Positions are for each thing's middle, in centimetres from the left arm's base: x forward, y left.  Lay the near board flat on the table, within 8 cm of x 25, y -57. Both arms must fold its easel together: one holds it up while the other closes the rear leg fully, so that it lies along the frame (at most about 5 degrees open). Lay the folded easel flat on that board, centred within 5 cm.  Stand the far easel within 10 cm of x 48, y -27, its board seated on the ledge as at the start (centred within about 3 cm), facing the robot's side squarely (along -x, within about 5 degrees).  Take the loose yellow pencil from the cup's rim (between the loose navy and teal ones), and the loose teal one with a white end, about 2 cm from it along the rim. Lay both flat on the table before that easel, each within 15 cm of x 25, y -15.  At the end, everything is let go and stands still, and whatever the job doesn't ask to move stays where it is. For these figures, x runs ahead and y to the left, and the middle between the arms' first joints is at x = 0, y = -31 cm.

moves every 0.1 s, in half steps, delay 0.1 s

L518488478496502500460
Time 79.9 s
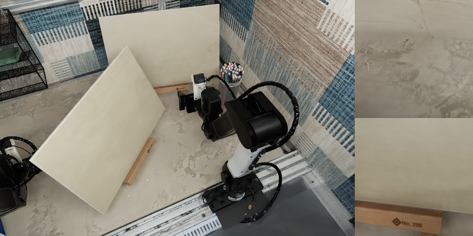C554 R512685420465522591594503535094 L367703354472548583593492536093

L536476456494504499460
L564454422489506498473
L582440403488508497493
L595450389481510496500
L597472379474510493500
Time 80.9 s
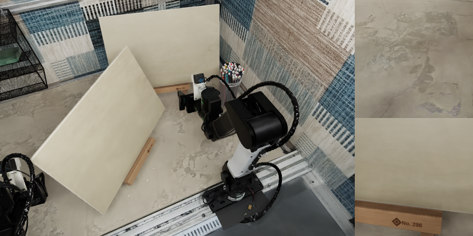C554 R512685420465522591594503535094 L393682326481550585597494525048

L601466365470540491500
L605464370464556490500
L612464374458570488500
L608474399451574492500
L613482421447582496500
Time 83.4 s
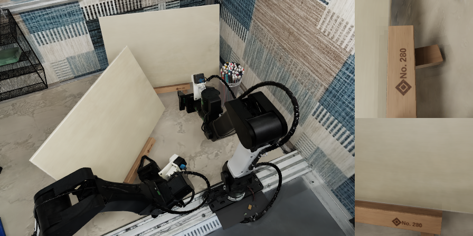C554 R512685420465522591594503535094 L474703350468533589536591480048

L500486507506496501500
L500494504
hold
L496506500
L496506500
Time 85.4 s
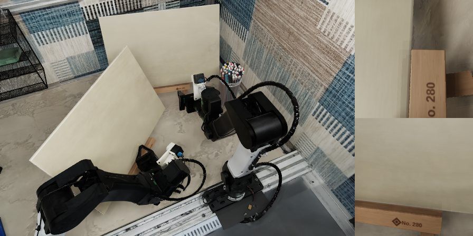C554 R512685420465522591594503535094 L471701360463528589536592486048

L497520512495506501500
L498518511496506500500
L501516505496506500500
L503516502496506500500
L503516499496506500461
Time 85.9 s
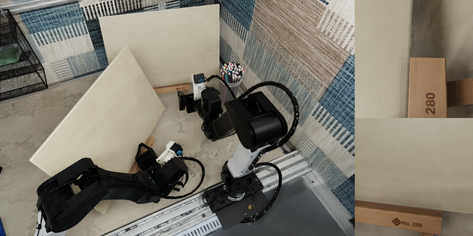C554 R512685420465522591594503535094 L470702362464528589536592486048

L501516498496506500461
L499514497495504501480
L501504498498502499488
L501504498497502501488
L501504498498502499488
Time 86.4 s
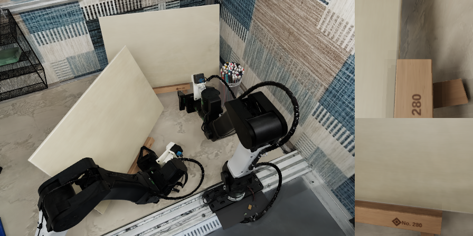C554 R512685420465522591594503535094 L470704362465529589536592484023

hold
hold
hold
hold
hold
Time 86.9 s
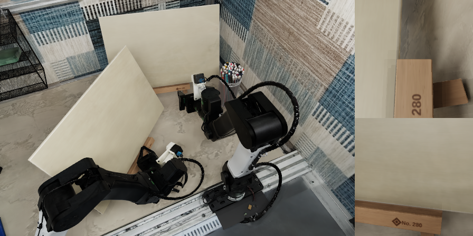C554 R512685420465522591594503535094 L470704362465529589536592484023

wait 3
L493502500497506501490
L485502502497510501490
L469500505497518501490
L458498507499522502490
L449498511499526502490
L447498514498530503490
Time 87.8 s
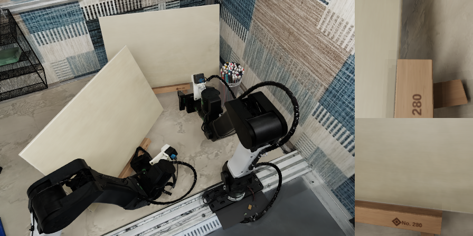C554 R512685420465522591594503535094 L467704362472529591536592482023

L440498515498536503490
L433498513500540504490
L428498510500542504490
L428498508500544504490
L453498504500536504490
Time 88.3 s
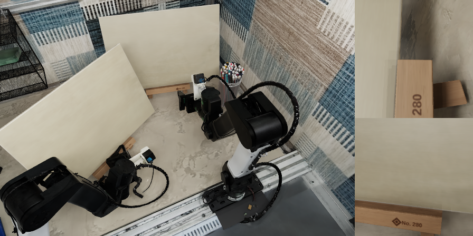C554 R512685420465522591594503535094 L449703364491530595533591474022

L455498501500536504490
L453500500500536504490
L457500497500530504490
L449500495498528503490
L446500493498530503490
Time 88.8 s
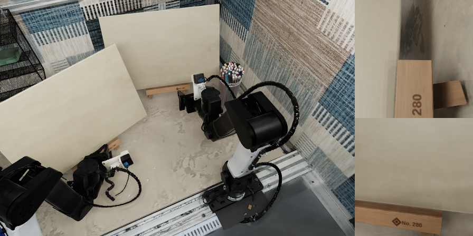C554 R512685420465522591594503535094 L436703364508530595528591469022

L453500493498526503490
L447502491498524503490
L445502490499524502490
L454502491499522502490
L455502489499518502490
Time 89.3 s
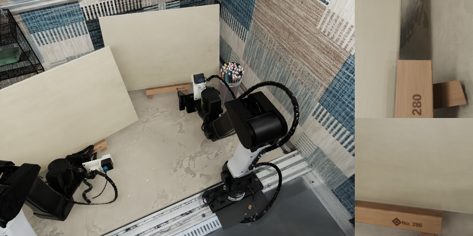C554 R512685420465522591594503535094 L422703363521530593524591465022

L462500489499518502490
L462502489499518502490
L464502490499514502490
L480500495497510501490
L485500498497508501490
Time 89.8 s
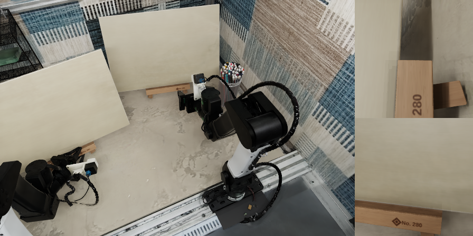C554 R512685420465522591594503535094 L413703361529529591521591464022

L482502499497506501490
L479502499
L480500502
L478500505497502501490
L478500505
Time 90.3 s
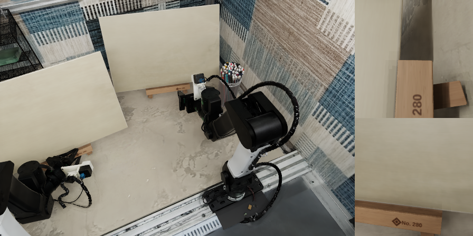C554 R512685420465522591594503535094 L411703359533529590519591463022

L481500507
L488500509
L488498512497496501533
L486494515497496501533
L486490515499496502522
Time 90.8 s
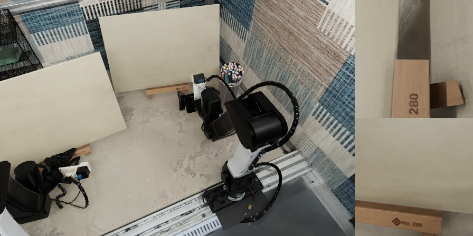C554 R512685420465522591594503535094 L410704359535530589519591462032

L486482519
L487482518505496503500
L488482521505496503500
L488482521505496503500
L489480519505496503500
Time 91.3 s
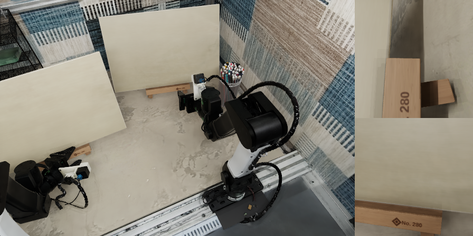C554 R512685420465522591594503535094 L410705359535532588519589460054

L488482516505496503500
L491486511503496502500
L494492506
L498496503
hold
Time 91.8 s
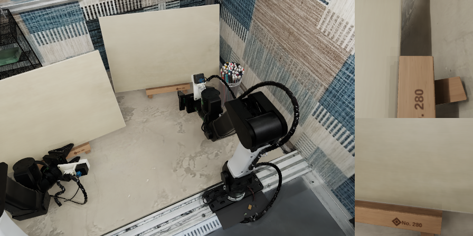C554 R512685420465522591594503535094 L408703360533531589519590461054

hold
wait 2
L505492489
L508488475
L517480452
L526484429
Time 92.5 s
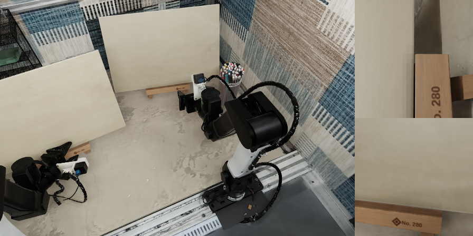C554 R512685420465522591594503535094 L408700360531529590518592464054

L518470450488496497540
L507454481483490497540
L495444509472482497521
L488448523460478497500
L479450527445472497500
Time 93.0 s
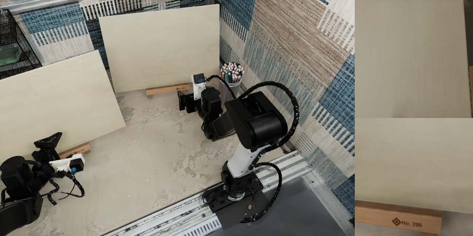C554 R512685420465522591594503535094 L408681358525526593517594469093

L473454526437466499500
L469450521429462501500
L466444517427458505500
L463448515426456506500
L462458509425456508500
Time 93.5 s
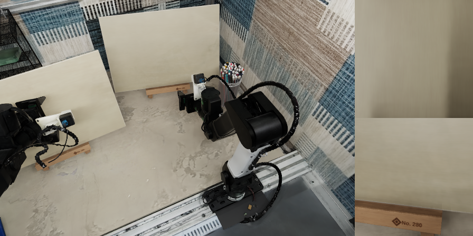C554 R512685420465522591594503535094 L402653370504546589522586455093

L461470502428458508500
L462474500434460509500
L463484499441464509500
L467492501445466509500
L472514500454474507500
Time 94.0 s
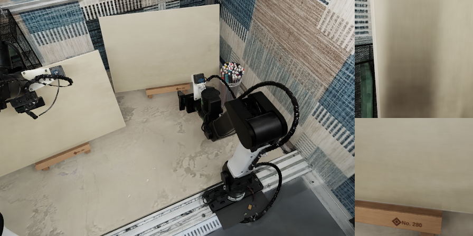C554 R512685420465522591594503535094 L394632379480566572530574440093

L478530498460480504500
L489548487467488501500
L499546486472494500500
L505542489480498498500
L507532497487500499500
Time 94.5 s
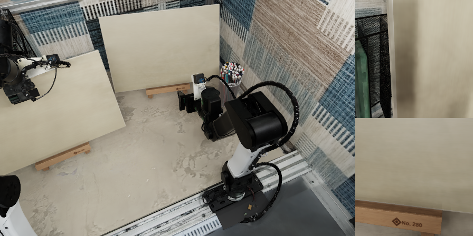C554 R512685420465522591594503535094 L390630379471575560535566434093

L507530504490500497500
L508528507490500497500
L508526507492500498500
L508522507494502499500
L507508504
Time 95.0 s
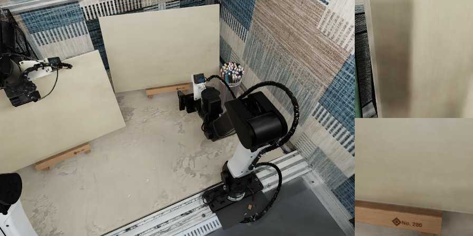C554 R512685420465522591594503535094 L390633378470577556536563431093

L504502500
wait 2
L495514511
L490526520
R497502501502496492460 L479546534
R495506504506494483460 L474550547507500500500
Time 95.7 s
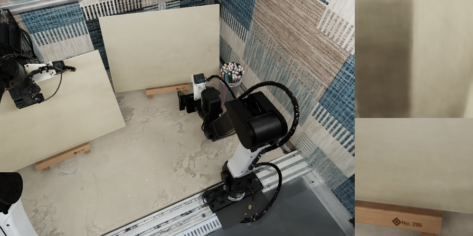C554 R512685420465522591594503535085 L390639380471580553535560428093

R490510505510486468470 L474538543510500499500
R486514508513482456491 L479524531512502500500
R481508512518478450495 L495494504508504498491
R479504515521476447500 L510470480505504499491
R476502516522474445500 L528452442499504495484
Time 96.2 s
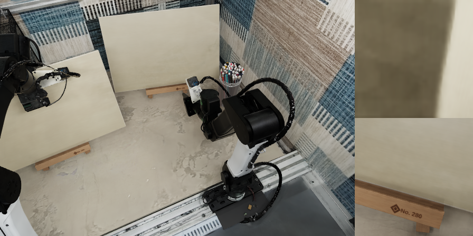C554 R510690420463526589589482542046 L388649385471580552536560428089

R476502516522472445500 L538452418492502493489
R477506514522472445500 L548454394488502493475
R477510514522472445500 L555462382485500491481
R480512514522472445500 L558474374480500490481
R479510515522472445500 L555490374478498489490
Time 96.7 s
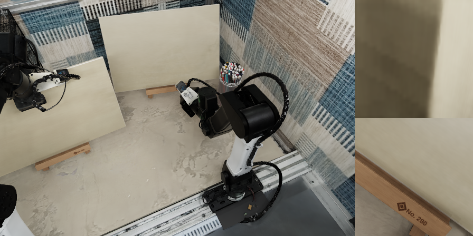C554 R507692422459529586573454550046 L394642375473581552537558427058

R479508515523472444500 L550500376477498491486
R479510515523472444500 L545506375477496491490
R480512514522472445500 L543510379480496490485
R480516514522472445500 L542512381484496492490
R480514514522472445500 L533514399486494492486
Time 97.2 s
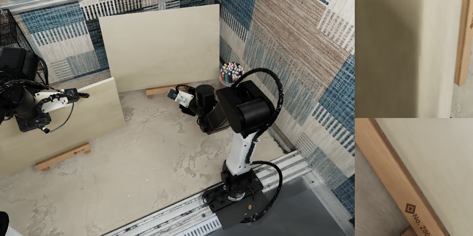C554 R505696424456533583545428552046 L406641354479589541538546420035

R479514515522470445500 L526514418490492494491
R476512516522470445500 L511508451493492496495
R474514519522470445500 L502502473497494498500
R475514518519472453500 L494494487501494498479
R476512516515476460500 L494494491503496499479
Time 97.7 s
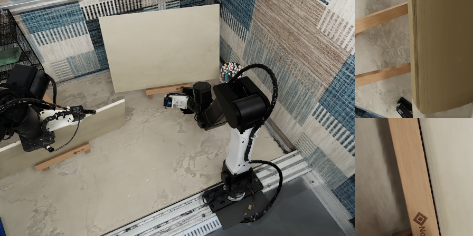C554 R502699427455539581507412546046 L413645340482592534541538417015

R482506510511482474500 L492494493502498501493
R484502507507488485500 L494494491502498501493
R486500503502492492500 L494494491502500501493
R487498502502492497500 L495494492
R486496503501494498500 L495494492
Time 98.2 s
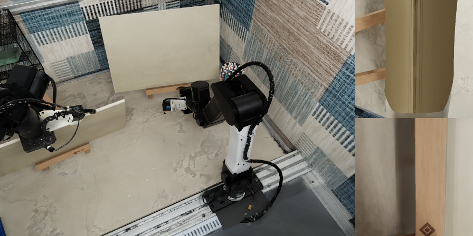C554 R501701428455541580492410542046 L412645339482592534542539418008

R486496503 L496494495
R489496503 L498494496
R493500500 L497496498
L497496501
L499496502
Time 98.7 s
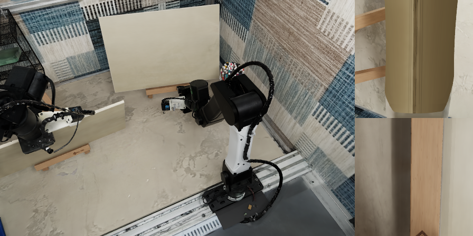C554 R500701428454541579490409541046 L412644338482592534542538418008

L498496503
L498496503
L498496503
L498496503
L498498503
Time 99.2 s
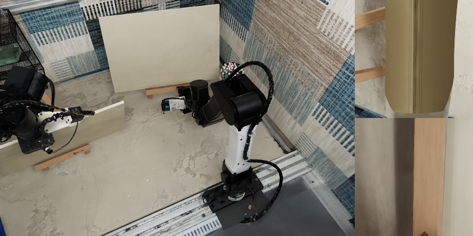C554 R500701428453541578490410541046 L412644338482592534542538418008

L500496504
L501498503
L501498503
L501498503
L501498503
L501498503
L501498503
L501498503
L501498503
L501498503
R494502513 L504494498505500503493
R492506525 L506490490510500503493
R484510537 L513484475518498509493
R481516542 L519480465524498510493
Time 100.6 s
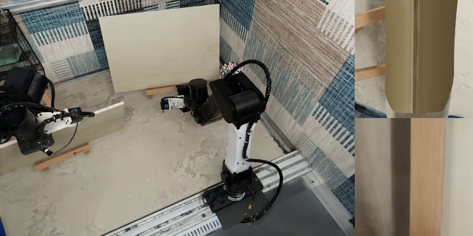C554 R499701431453541578490409541046 L412643337481591536540541418008

R483514536 L527478456533496515493
R486512527 L527478456541492518493
R493506515 L539470467542492507493
R499502506 L545460483541490494493
R501504503500502500463 L541456506533488487493
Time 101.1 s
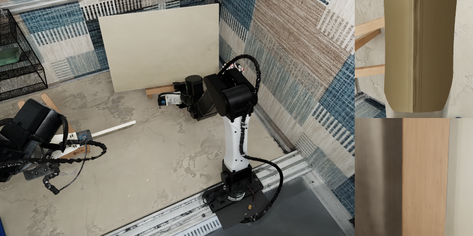C554 R496704437453541578490410541046 L421639325479582554531558424008

R502504501500502500463 L535462516524488484493
R502504501500502500480 L516468519516486489493
R502510497497502498487 L507478519513488494493
R502510497497502498487 L504490516509492501493
R502510497497502498487 L502494515508494502493
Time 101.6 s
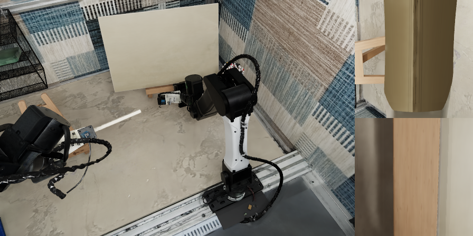C554 R495703438453539579491409540022 L427634325485577561539562432008

R486510484497494498490 L502494515507494504493
R471510475497488498490 L502494515505494503493
R439510458497476498490 L501496514505496503493
R410510443497462498490 L501494510
R387510436497452498490 L500492507
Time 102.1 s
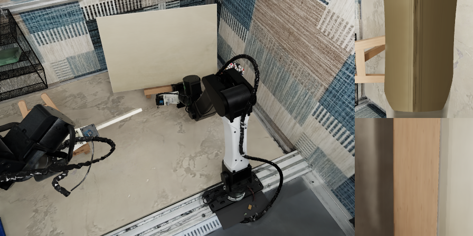C554 R494703437453539579491409540022 L427634326482577561539563433008

R377508437497444498490 L501494505
R373508447497440498490 L502494504
R375510452497438498490 L503496502
R377510460497438498490
R379508464498438496490
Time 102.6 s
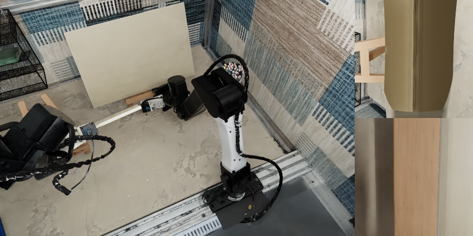C554 R471703430433539563480409536023 L427633327482575563539564434008

R381508472498436496490
R385508477498436496490
R402510480497444498490
R421510480497450498490
R450510474497464498490
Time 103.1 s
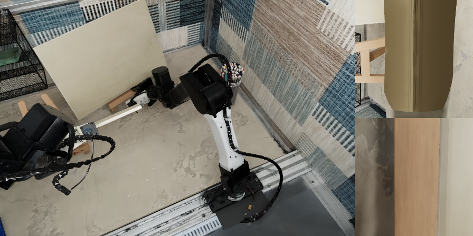C554 R451703431417539540470409529022 L427633327482575563539564434008

R473510472497474498490
R488510469497482498490
R490510470497484498490
R490510470497484498490
R490510470497484498490
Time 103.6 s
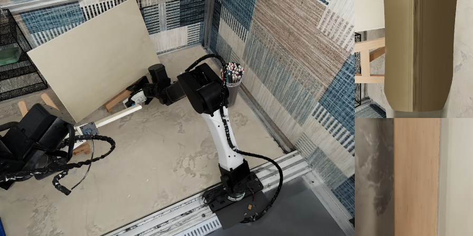C554 R447703432415539535469409527022 L427633327482575563539564434008

R491510473497486498490
R493510477497488498490
R494510482497492498490
R497510489
R500510493
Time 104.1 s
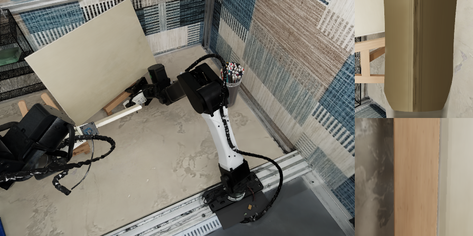C554 R446703429413539528467409525022 L427633327482575563539564434008

R500510496
R502510497
R501508498
R501508498
R500502500497502498532
R497496501497502498532
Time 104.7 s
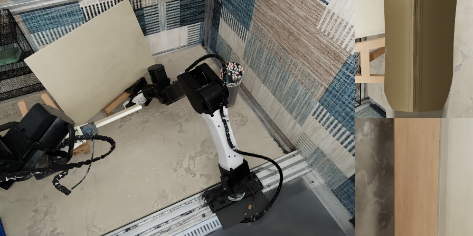C554 R446703428412540527466409524027 L427633327482575563539564434008

R497494505498504499522
R504480524505508503500
R509474536509512505500
R511470540510512506500
R511470540510512506500
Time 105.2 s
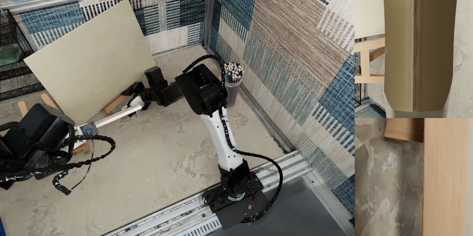C554 R444706423413544521462412528053 L427633327482575563539564434008

R511470540510512506500
R509470538510512506500
R507472535510510506500
R505472531510508506500
R501476522507506504500
R498486511503504502500
R497492501
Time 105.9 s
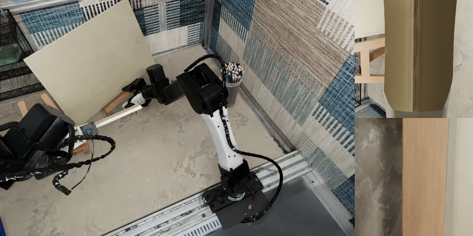C554 R445703428413541526465410525053 L427633327482575563539564434008

R498494499
R498496499
R500496500
R500496500
R500496500
R500496500
R500496500
R502496501
R500496500
R500496500
R500496500
hold
R500496500
R511490493
R521486485
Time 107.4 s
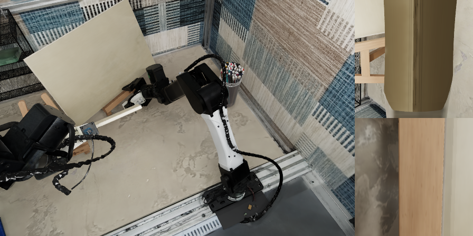C554 R445703428413541527465410526053 L427633327482575563539564434008

R539478470
R554482458
R591484454495502504500
R619486455497506510500
R642474451492516514500
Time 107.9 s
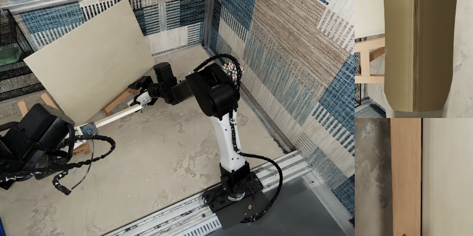C554 R455696424414540532467409526053 L427633327482575563539564434008

R645458450490526517500
R636436445486534519500
R629424442482540522500
R629426442477546523500
R632440440469552524500
